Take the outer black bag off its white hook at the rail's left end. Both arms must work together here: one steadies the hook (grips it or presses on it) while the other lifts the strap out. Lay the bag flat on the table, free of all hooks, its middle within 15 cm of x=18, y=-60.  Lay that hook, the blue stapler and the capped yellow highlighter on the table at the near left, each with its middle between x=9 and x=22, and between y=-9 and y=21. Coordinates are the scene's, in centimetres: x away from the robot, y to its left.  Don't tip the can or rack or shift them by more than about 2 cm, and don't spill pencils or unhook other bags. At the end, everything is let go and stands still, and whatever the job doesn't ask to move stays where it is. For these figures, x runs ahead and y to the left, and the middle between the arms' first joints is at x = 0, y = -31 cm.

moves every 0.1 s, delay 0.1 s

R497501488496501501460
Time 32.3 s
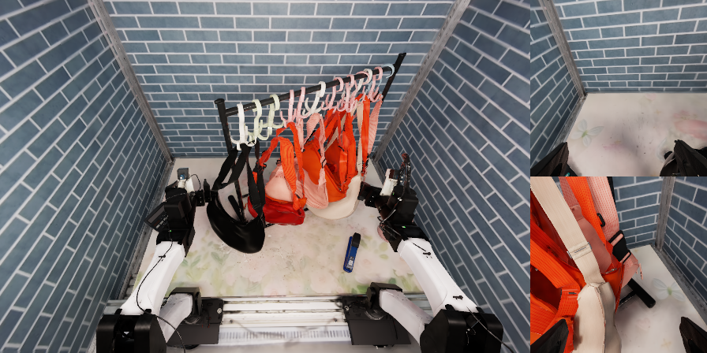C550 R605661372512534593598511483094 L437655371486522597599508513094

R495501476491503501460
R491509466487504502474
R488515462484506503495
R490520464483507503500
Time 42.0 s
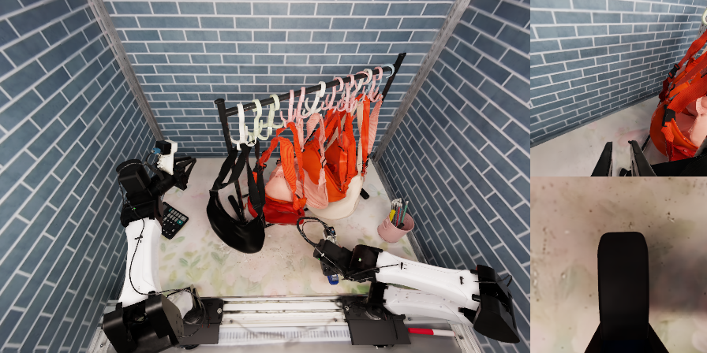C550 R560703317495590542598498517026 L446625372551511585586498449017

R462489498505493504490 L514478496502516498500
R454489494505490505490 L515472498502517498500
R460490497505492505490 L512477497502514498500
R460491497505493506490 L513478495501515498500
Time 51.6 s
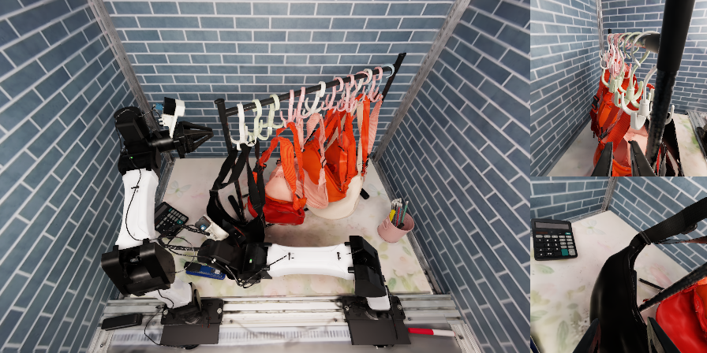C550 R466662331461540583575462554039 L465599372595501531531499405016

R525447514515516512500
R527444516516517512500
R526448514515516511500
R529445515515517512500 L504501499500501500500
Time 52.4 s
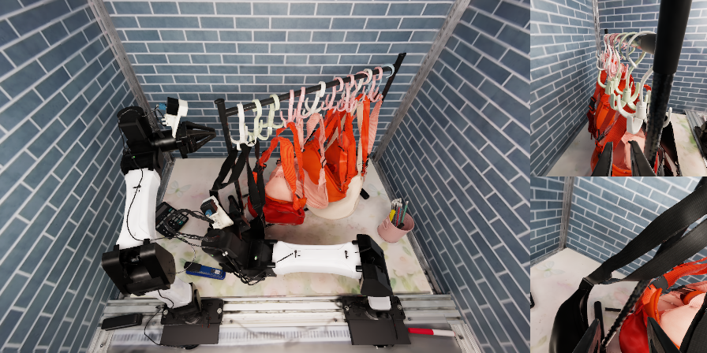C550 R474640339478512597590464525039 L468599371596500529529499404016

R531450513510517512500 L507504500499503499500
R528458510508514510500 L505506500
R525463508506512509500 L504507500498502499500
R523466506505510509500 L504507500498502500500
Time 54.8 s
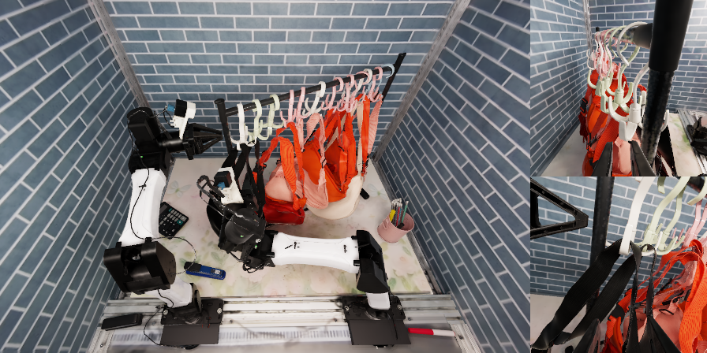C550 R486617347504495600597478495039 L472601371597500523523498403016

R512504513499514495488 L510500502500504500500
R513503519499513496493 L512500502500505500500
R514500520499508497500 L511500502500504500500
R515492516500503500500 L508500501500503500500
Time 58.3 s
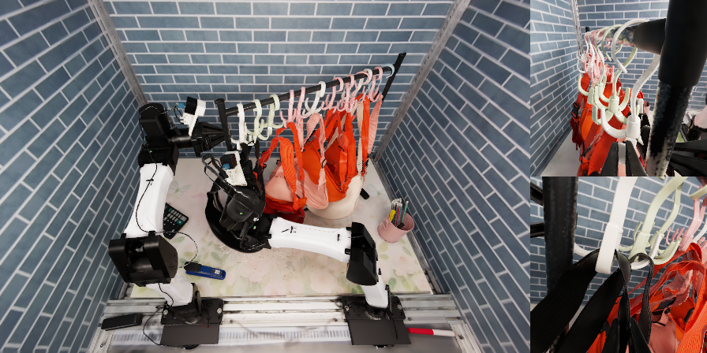C550 R491618360516495599595474483008 L478601372599500516516498401007

R499502500500500500492
R499502500
R499502500
R499502501
R499502500
R499502500
R499502500
R499502501
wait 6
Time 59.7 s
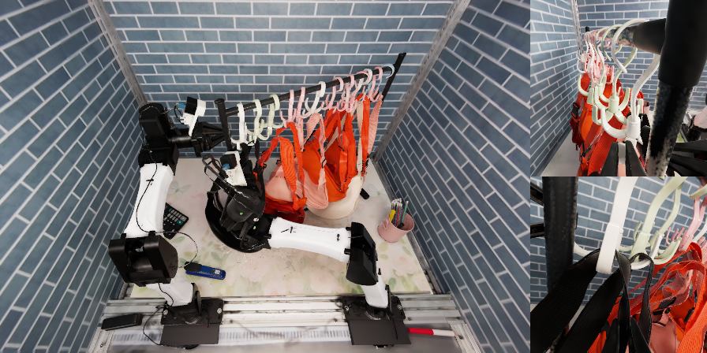C550 R491618360516495598595474483008 L478601372599500516516498401007

R499491500
R499481499
R499471498
R499462497
R497465488502494499492
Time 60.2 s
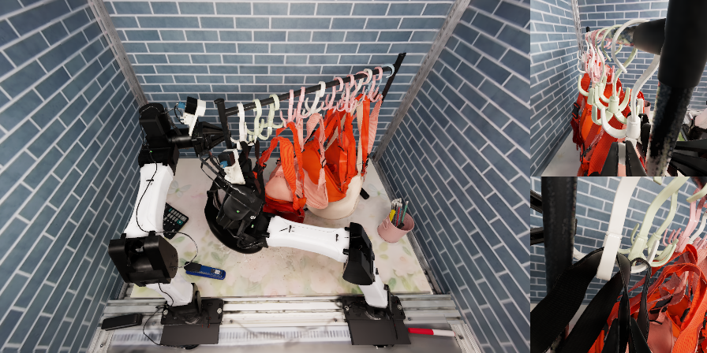C550 R490615359519496598595474481008 L478601372599500516516498401007

R497476480501492498492
R496487476500491497492 L498500500
R499486477500492498492 L498500500
R500485477501492499492
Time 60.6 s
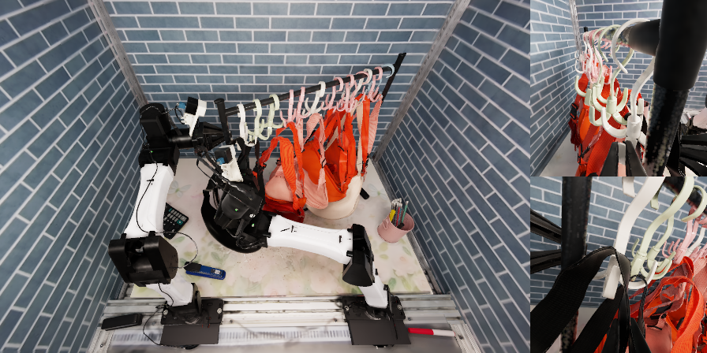C550 R489611357515496599595474484008 L479601371599500515515498401007

R499485476501491500492 L498501502
R498486475502491501492 L498501503
R497485474502490501492 L499501503
R496485473502490502492 L499501503
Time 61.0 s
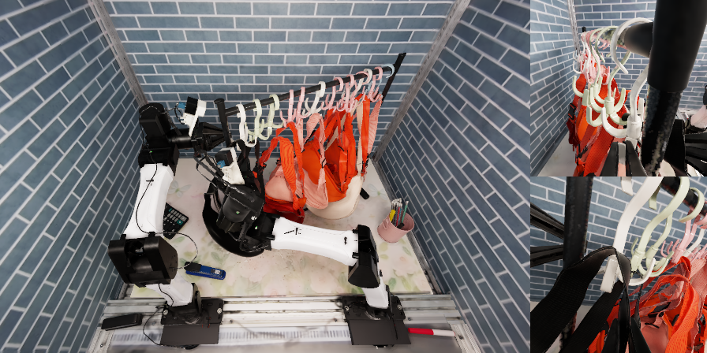C550 R489611355513496599595472486008 L479601371599500514514498401007

R495483472501490502492 L499501504
R495483471501490502492 L499502504
R496483473502491502492 L500501504
R496483475502491502492 L500501504
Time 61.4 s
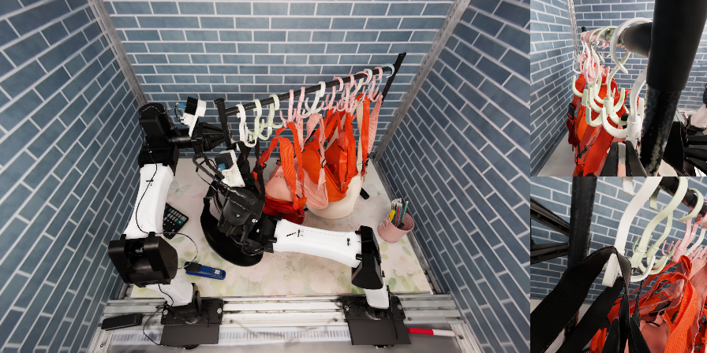C550 R489611353511496599595472488008 L479601371599500514514497401007

R496484477502492502493 L500501504
R496485479501492501493 L499501504
R496485479501492501493 L499501504
R496485479501492500493 L499501503
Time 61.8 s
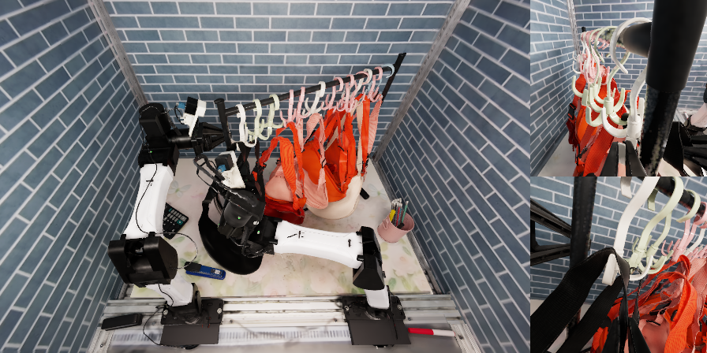C550 R489610352510496599596473489008 L479601371599500514514498401007

R496486481502493501493 L500501503
R496489486502494501493 L500501503
R496493490501495501493 L500501503
R496494491501496500493 L500501503
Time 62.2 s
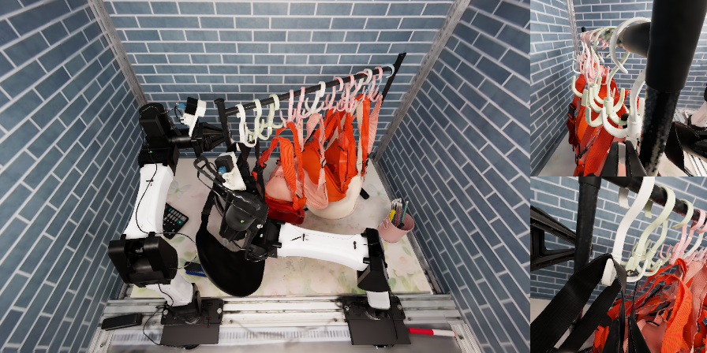C550 R489608349507496600596474492008 L479601371599500514514498401007

R496495492501496500493 L500501503
R496495492501496500493 L499501503
R496495492501496501493 L499501503
R496495492501496501493 L499501503
R496495492501497500493 L500501503
R496495493501497500493 L500501503
R496495493501497501493 L500501503
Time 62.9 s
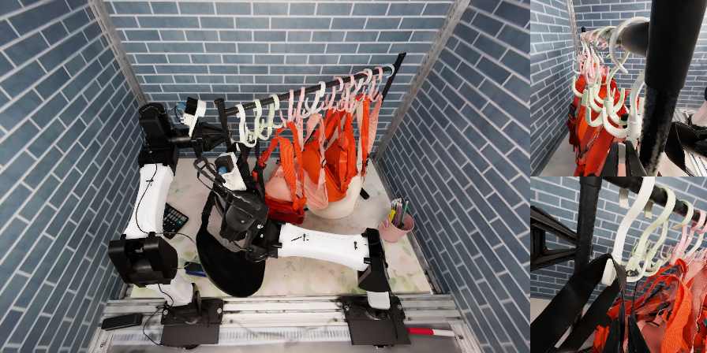C550 R489608349507495600596473492008 L479601371599500514514499401007

R496495493501497501493 L500501503
R496495493501497501493 L500501503
R496495493501497501493 L499501503
R496495493501497501493 L499501503
R497489496501497501493 L500501503
R497484499501497501493 L500501503
R497477499501497501493 L500501503
R497472499501496503493 L499501503
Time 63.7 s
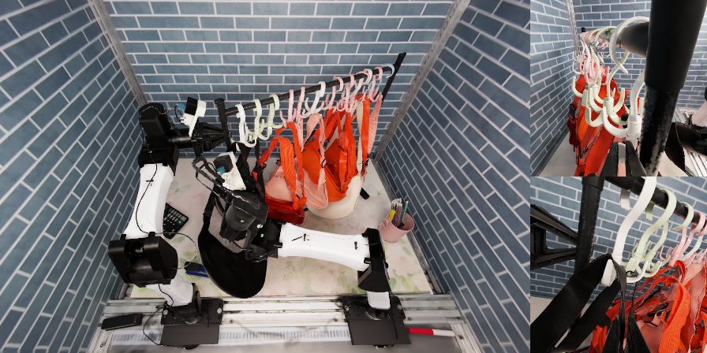C550 R489607349507496600595470492008 L479601371599500514514499401007

R496474498502496505493 L500501502
R495482497502497505493 L499501502
R495492494501498503493 L499500496499503499493
R502500502499502501493 L500499490498505499493
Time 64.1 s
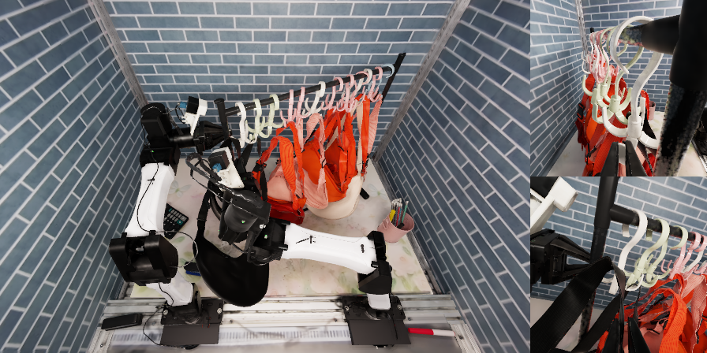C550 R486600344498494600596473500007 L479601374598500519519501402007

R506501506499503501493 L500500489498505499493
R509501510499505501493 L500500489497505500493
R510500508499505502493 L500500489497505500493
R511500507499505503493 L500499490498504500493
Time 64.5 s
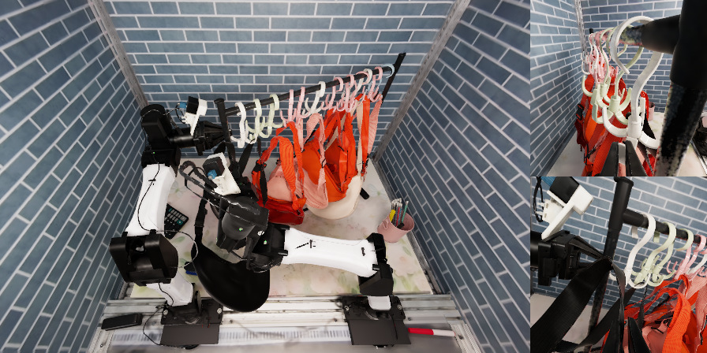C550 R484600341495494600596472503007 L479601374598500518518500402007

R511500507499505503493 L500499491499504500493
R512500506499505503493 L500499492
R513499508499505503493 L500499494
R515498511499506503493 L501499495
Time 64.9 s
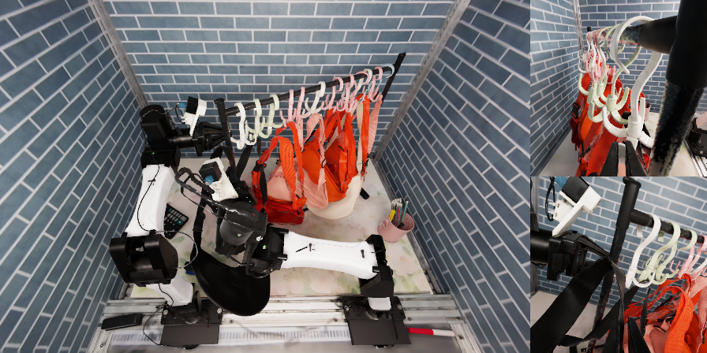C550 R482601338492494600595470506007 L478601373599500517517496401007

R517495513499506504493 L501498497
R518494514499507504493 L501498497
R518495515499507504493 L501498498
R518494514499507504493 L501498498
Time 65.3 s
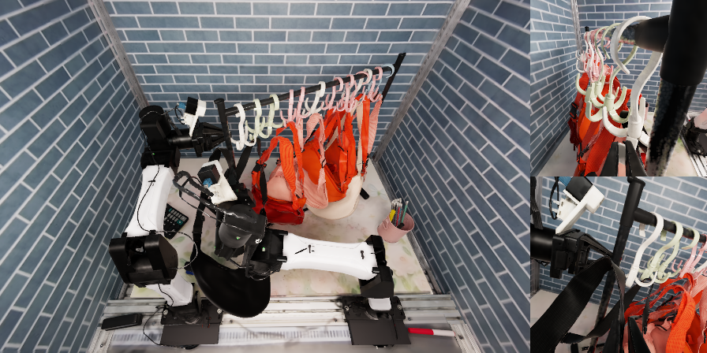C550 R482602337492494600595470506007 L478602372599500515515497401007

R517495512499506504493 L501498499
R515496511499506503493 L501498499
R510498507500504502493 L501498500
R504501503 L501498500
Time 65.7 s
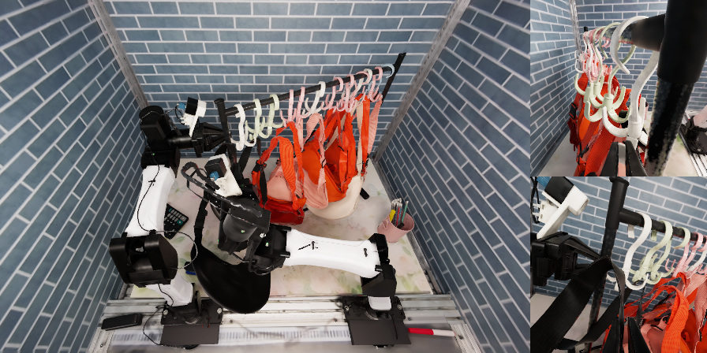C550 R485600340496495600596473502007 L478602372599500515515497401007

R499503500 L501498500
R498502500 L501498500
L501498500
R498501500 L501498500
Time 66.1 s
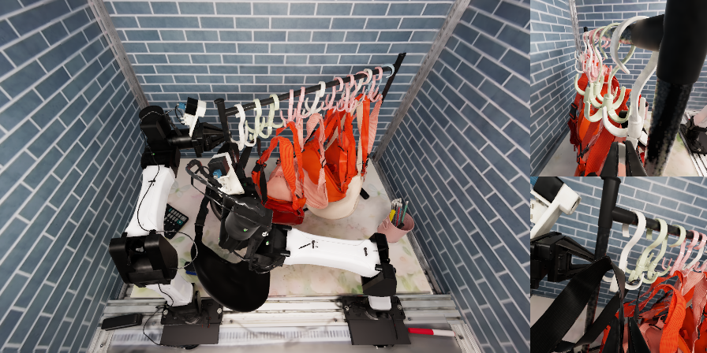C550 R486600341498495600597475501007 L478602372599500515515498401007

R498502500
R498502500
R498502500
R498501500
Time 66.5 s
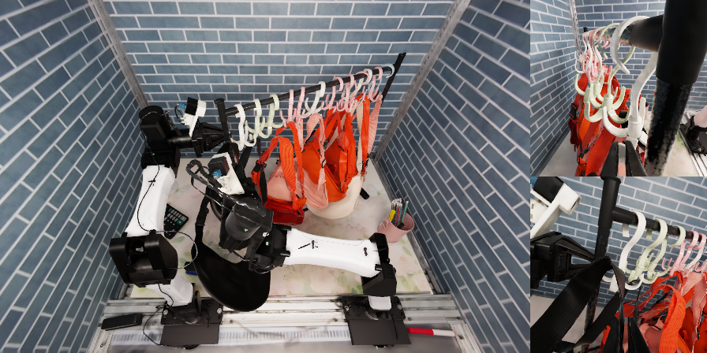C550 R486600341498494600597474501007 L478601372599500515515498401007

R498501500
R498501499
R499506498500495497493 L500499499500499500514
R501511496501491494493 L500499499500499500509
R504517495501485490493 L494499499500498500507
R508515493502481490493 L488499498500496500500
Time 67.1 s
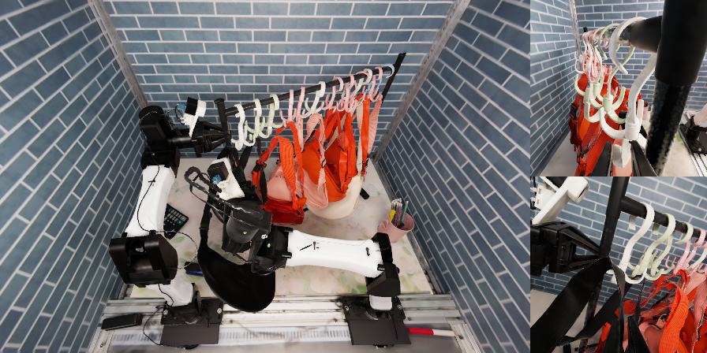C550 R486604340493495600595468505007 L478601372599500515515498401017

R509514493502478491493 L482500498500493500500
R508515493501477491493 L477501498499491500500
R505519495501477490493 L477503494499485500500
R503522495500477489493 L479504492498479500500
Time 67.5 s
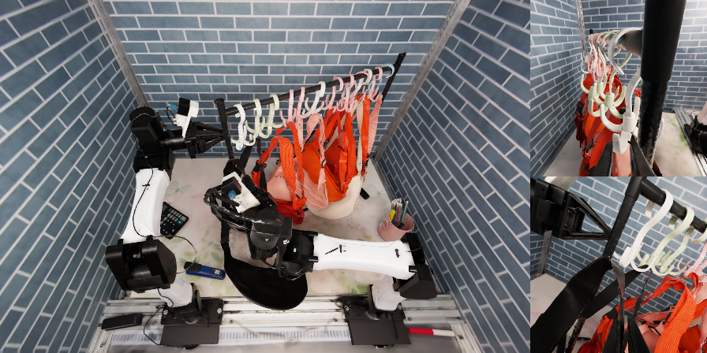C550 R491610338473496596587456522007 L473600370598500521521500402016

R502525494500476488493 L484505487498475500500
R502525493500476487493 L486504486498473500500
R502526492500475487493 L491507487498472500500
R502526491501475487493 L493509490497470500500
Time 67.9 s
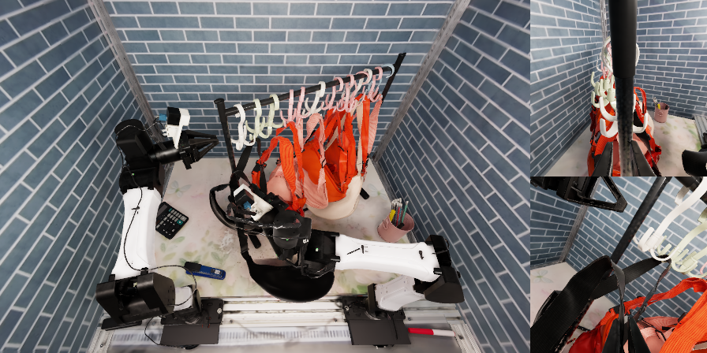C550 R495619337453501588574446540007 L470599362591499542542501409016

R503528490501475486493 L498511492496469500500
R503529489501475486493 L502510493496469499500
R503530488501475485493 L505511497496469499500
R504531486501475485493 L505513501496467499500
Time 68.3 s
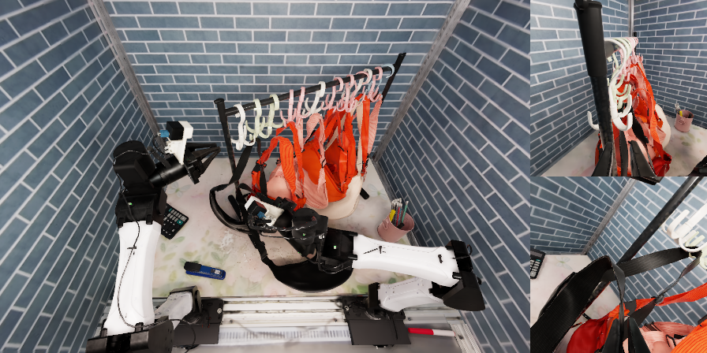C550 R498628336436508576556438554007 L473598354577498563564501423016

R506533484500475485493 L506515507495466500500
R507535482500475484493 L506516511494464500500
R510537479500475484493 L504516515495461501500
R512539477500475484493 L501516518495459501500
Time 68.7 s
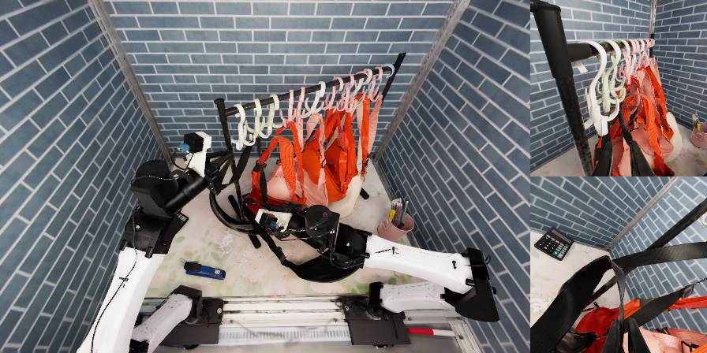C550 R502638333423519561534432565007 L482598348562497578578499438016

R512539476499477484493 L493515522496462502500
R511535477498480486493 L485511524498466502500
R509530480498483488493 L482507524499472502500
R507524484499487491493 L488504519500480502500
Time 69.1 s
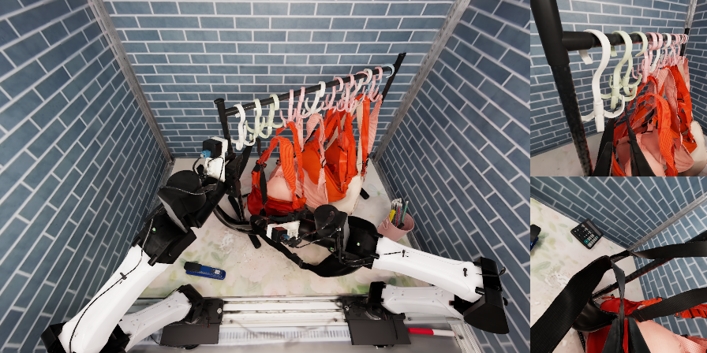C550 R507648328416530544511430570007 L485601350539500592592498461016

R506520487499489492493 L493501512501487501500
R506517489499491493493 L496498508501492500500
R506515491499493494493 L496495504502495499500
R506514493499494495493 L499495503502497500500
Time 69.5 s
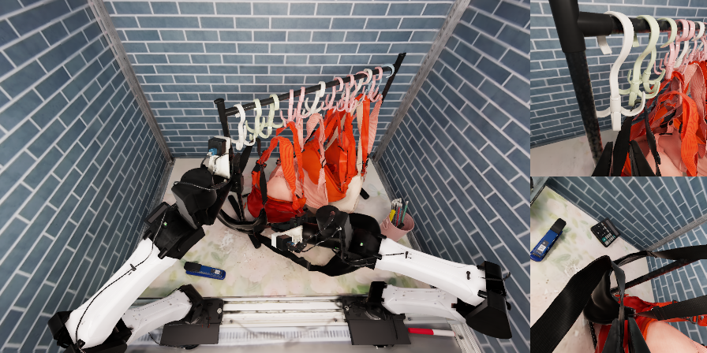C550 R509653325414536535500430572007 L483603353527503596596500473016

R505513493499495495493 L501496503
R505512494499496495493 L502496503
R505512494499496495493 L502496503
R505511496499497496493 L502498502
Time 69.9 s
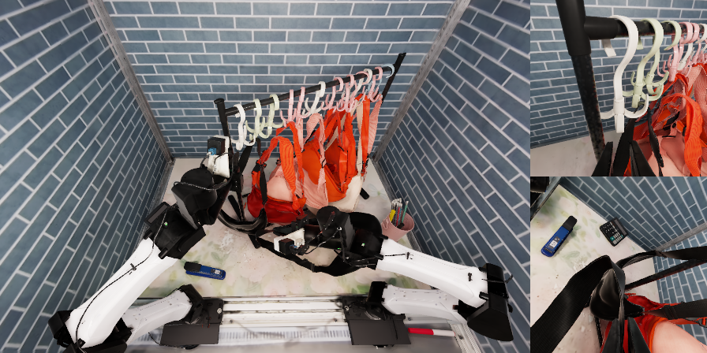C550 R511656323414540531494431572007 L483603354525502597597500475016

R504509497500497497493 L501498501
R503507498500498497493 L500497500
R502505499 L500498500
R501503500
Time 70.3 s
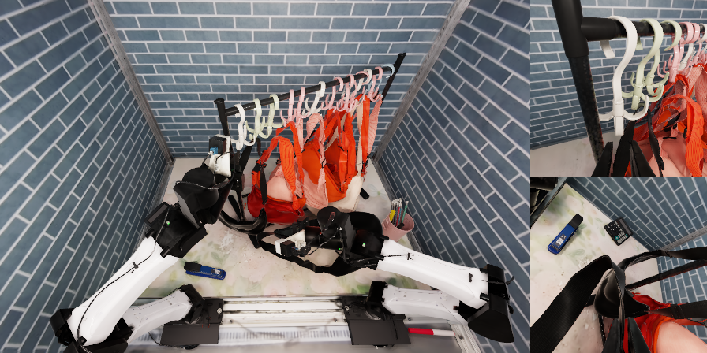C550 R511657322414541529491431572007 L483602354524502597597501476016

R501503500
R501502500
R501502500
hold
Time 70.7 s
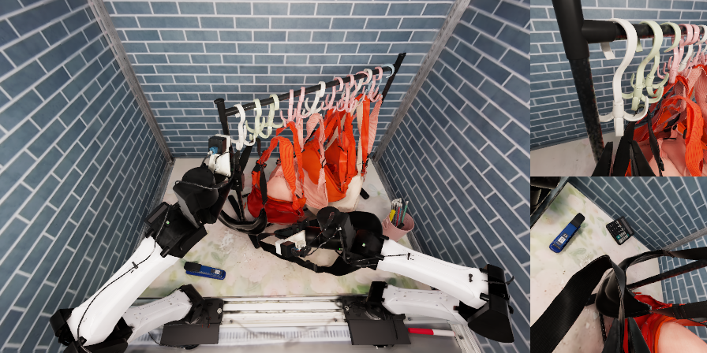C550 R512658322414542528490432572007 L483602354524501597597501476016

hold
hold
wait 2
R501511498496498498493 L499499503500501500506
R502524496492495495493 L499497506500501500506
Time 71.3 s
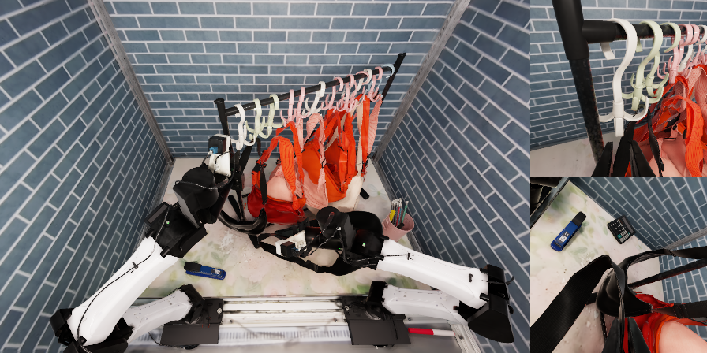C550 R512658322414543528489432572007 L483602354524501597597501476017

R504538492487492491493 L500498509
R504551488484490488493 L502499511
R504548486485490489493 L503501509
R507552483483490488493 L504500509
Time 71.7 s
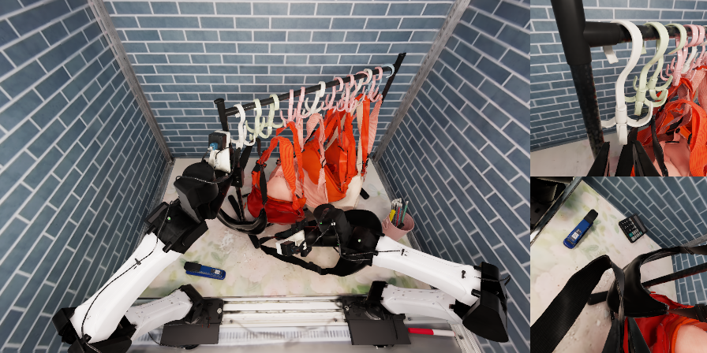C550 R513665322415549519482438577007 L483602357524502597597501476021

R509553481482489487493 L504498509
R508547482484491488493 L502497508
R510550481482490487493 L502497508
R511551481482490487493 L502497507
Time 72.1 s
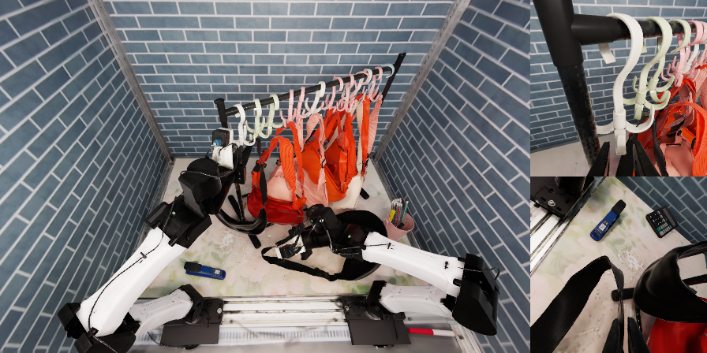C550 R514677319419559506470450581007 L484602360525503597597501475021

R511546483483491489493 L502497505
R512548483483492489493 L501497504
R513544483483492490493 L500498504
R512543485483493490493 L500498504
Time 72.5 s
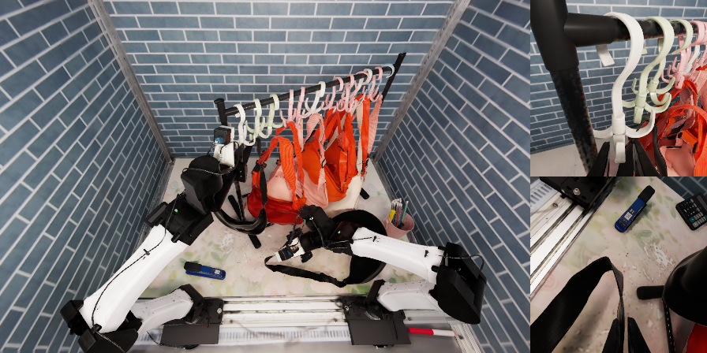C550 R516688317425566492460465585007 L485602361525502597597501475021

R510533486487494492493 L500498503
R509527486488495494493 L500498502
R508522487489496496493 L499497501
R508522489489497496493 L499498501
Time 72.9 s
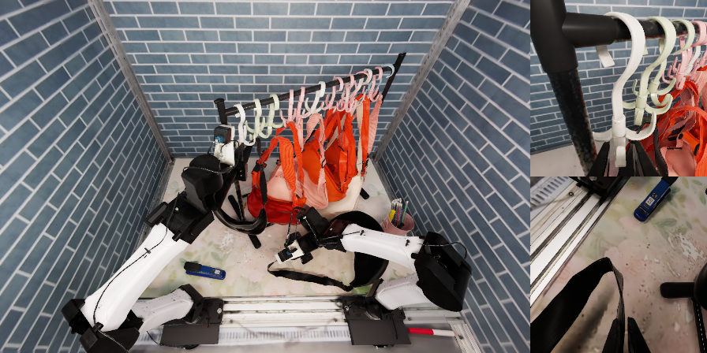C550 R518696316430570483455476586007 L485602362525502597597501475021

R508522489490497496493
R507520488492497497493
R506518489493498497493
R505518490494498498493
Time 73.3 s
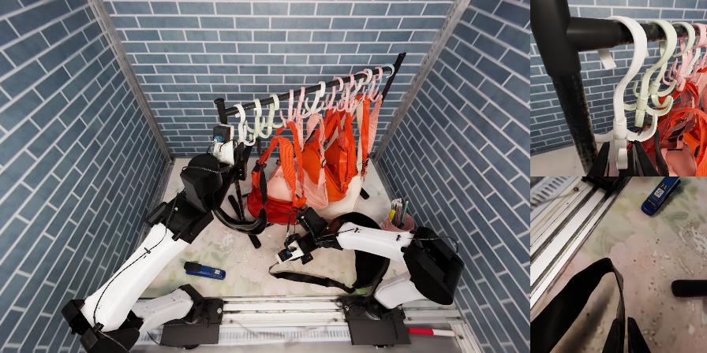C550 R519700315432570478453482587007 L484601362525502597597501475021

R503517492495498499493
R503515492496499499493
R502512493496499499493
R502509493497499500493
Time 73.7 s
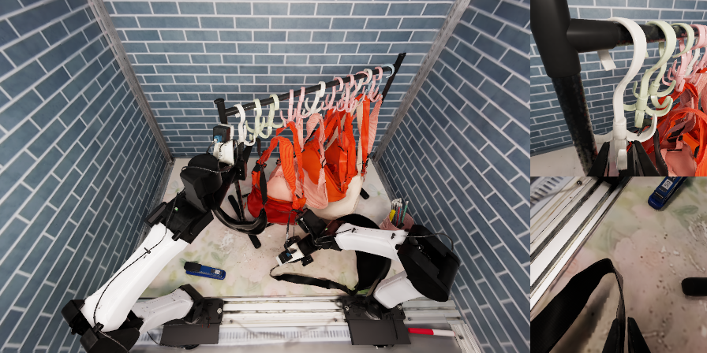C550 R519704315433571477453484587007 L485601362526501597597500474021

R501507494497499500493
R501507494497499500493
R501506494496499499493
R501506494496499499493
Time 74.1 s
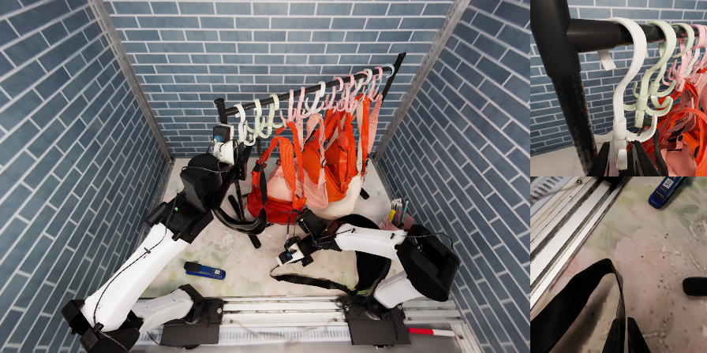C550 R520704314433571477453484587007 L484601362525501597597500474021

R501506494497499499493
R501504495
R501502496
hold
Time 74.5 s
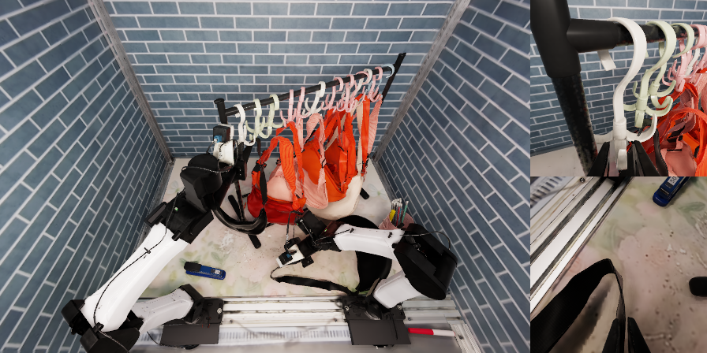C550 R520705314434571475452486587007 L484601362525501597597500474021

hold
hold
hold
R500500500500500500519 L500500500500500500478
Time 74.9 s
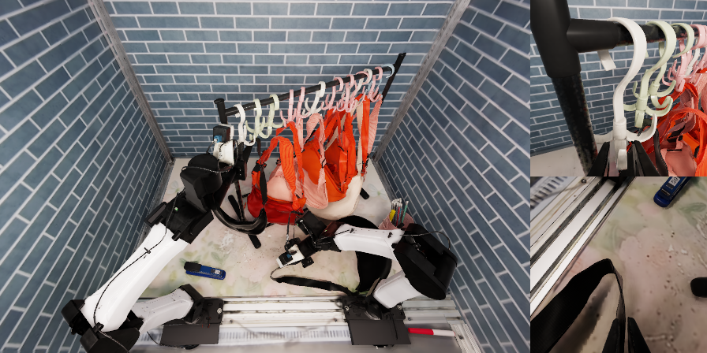C550 R520706313434571475452486587007 L484601362525501597597500474021

R500500500500500500519 L500500500500500500478
R500500500500500500516 L500501500500500500492
L500500500500500500493
L500501500500500500493
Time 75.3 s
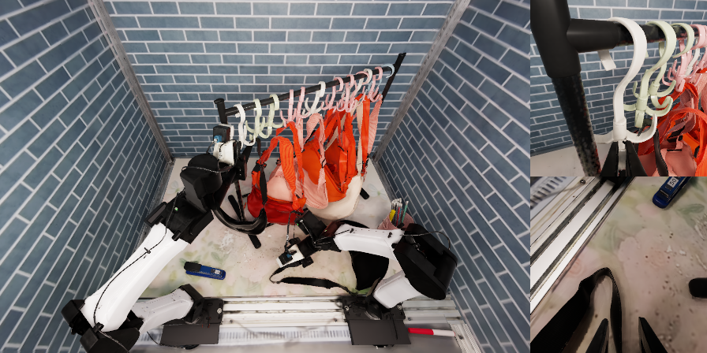C550 R520705314433570475452485587025 L484601362525501597597500474007

hold
L500493500
L500486499
R511490503499501500500 L501480500
R522480507500502500500 L502478500
R520479506 L501487500
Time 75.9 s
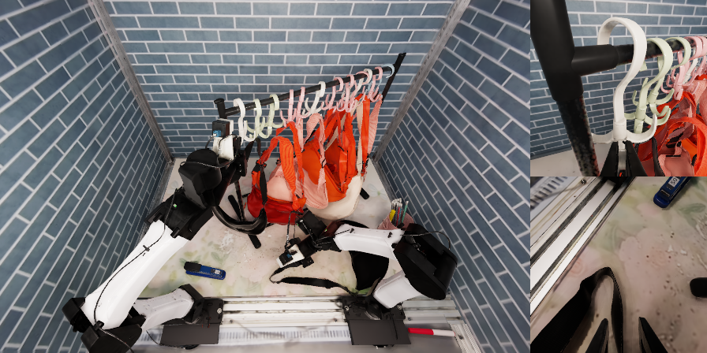C550 R521705314434571475453487587025 L485596363526500597597500474007

R519477507503508503500 L503491496
R518479506504514504500 L505490492
R524481509504521505500 L506486486
R528482515505526505500 L506486482
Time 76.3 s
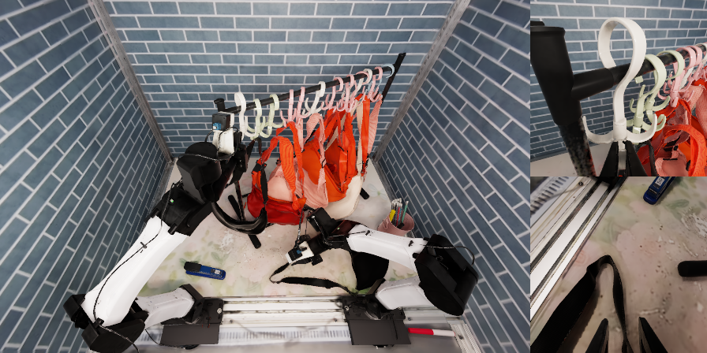C550 R528700315430569482460484590025 L486592362526500596596500474007

R530485522506528505500 L505492476
R532487524506528504500 L506498473498497501493
R532489525506527504500 L504503464494498505493
R532490523506526504500 L500504458491497507493
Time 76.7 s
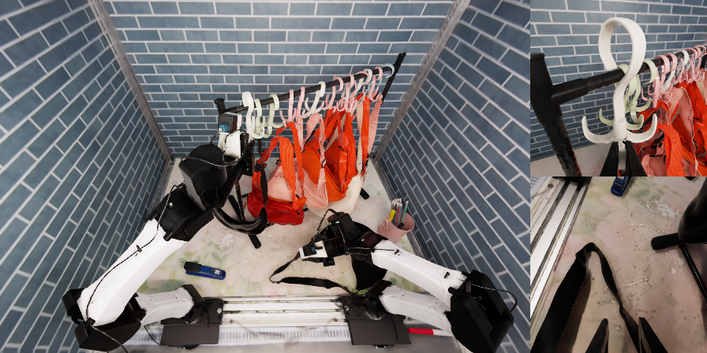C550 R538695319424565504486478596025 L492590355529501596596500471007

R525492519505521503500 L494503463491497508493
R525492518505520502500 L484514466488496510493
R527493518504520502500 L477528469485496513493
R527494517504520502500 L476533471484496514493
